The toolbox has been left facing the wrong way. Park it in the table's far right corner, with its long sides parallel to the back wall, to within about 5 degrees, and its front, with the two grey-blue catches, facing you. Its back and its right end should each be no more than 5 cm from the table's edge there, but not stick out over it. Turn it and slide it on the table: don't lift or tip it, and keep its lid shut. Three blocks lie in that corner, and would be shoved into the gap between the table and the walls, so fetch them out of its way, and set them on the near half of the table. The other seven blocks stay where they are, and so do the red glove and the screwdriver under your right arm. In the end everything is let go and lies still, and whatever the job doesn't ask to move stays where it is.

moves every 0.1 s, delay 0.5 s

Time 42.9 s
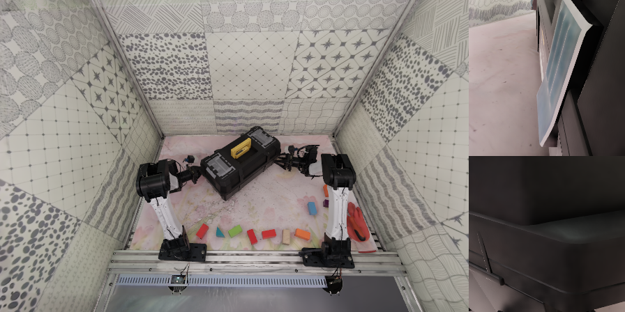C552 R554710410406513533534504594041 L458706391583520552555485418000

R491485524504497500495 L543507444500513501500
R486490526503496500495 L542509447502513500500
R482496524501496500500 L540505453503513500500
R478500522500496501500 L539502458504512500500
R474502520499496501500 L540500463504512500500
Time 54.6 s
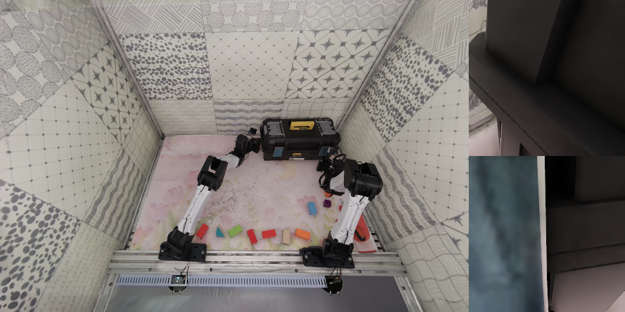C552 R625712411518528594598500481000 L539707445574515565567484427000

L502501497
L501501498
hold
hold
hold
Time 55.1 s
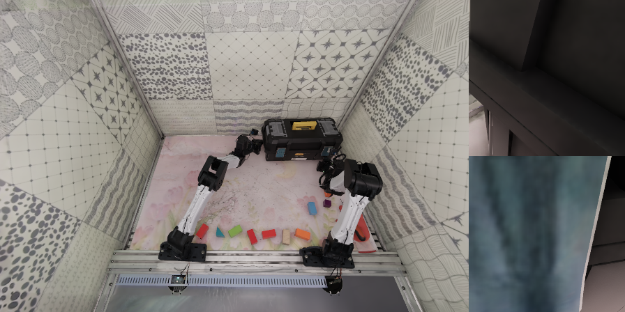C552 R625712411518528594598500481000 L542708442579516560562483423000

L498500501
L498500502
L498500502
L498500502
L498500502
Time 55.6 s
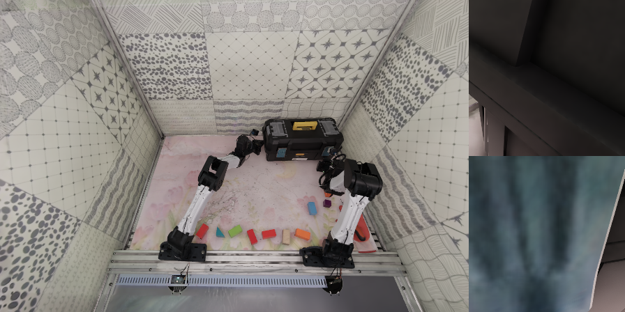C552 R625712411518528594598500481000 L542708441580516558560482422000

L498500502
R499483494 L493473498
R498466487 L487445494
R496457478 L479438488
R496453475 L469424492505497498500
R496465471500500500540 L461423497509495496540
R496479467497501500540 L453431503510492496540
R497486468496501501540 L449441508511491496540
R498486471497501501540 L450445510511491496540
R500496478498501500534 L451460517513490495534
R500507482498500500515 L455474521513489495514
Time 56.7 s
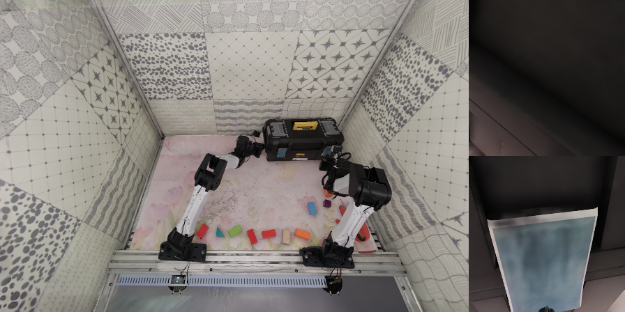C552 R623699405518525595598500482007 L542704430583524551555477420007

R500511489 L460476526513488496500
R501505495 L461476531511487497500
R503498500 L462472534511486497500
R503498501 L461473535510486498500
R503499500 L461476535508486499500
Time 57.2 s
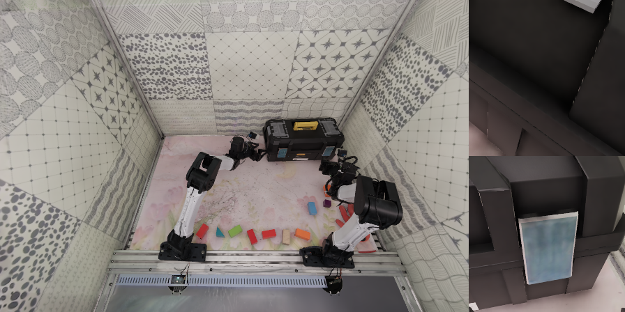C552 R621692393518526595598500481079 L537700421585524547552476418079

R503500500 L461478534507486499500
R503500500 L464479531506487499500
R502500500 L474480524506489499500
L488482513505493499500
L499485504503497499500
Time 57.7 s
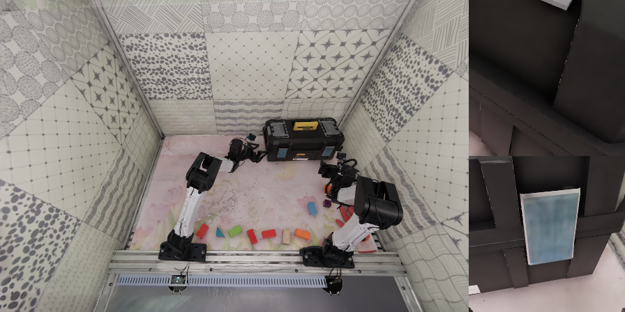C552 R621694391518528594598500482079 L536699420586519547550478416079

L502490500
L503497498
L503502498
L503504497
L503504497
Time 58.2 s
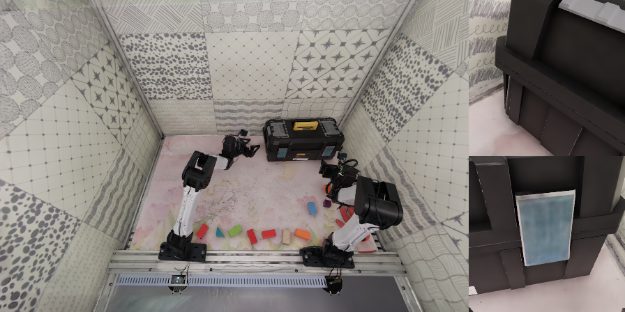C552 R621694391518527594598500481079 L525696429580516558560482422079

L502504498
L501504499
L500504499
L500504499
L500503499
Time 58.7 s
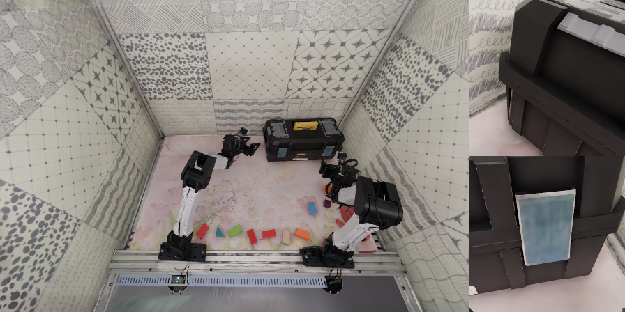C552 R621694391518528594598500481079 L525693429579515559561483423079

L500504499
L500503499
L500503499
L500503499
L500503499
L500503499
L500503500
L500503500
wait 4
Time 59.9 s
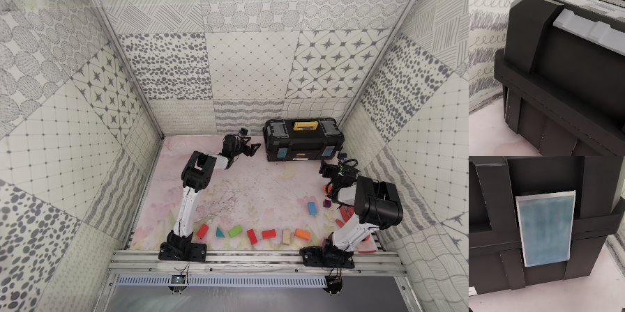C552 R621694391518527594598500481079 L526693429580515558560482422079

done
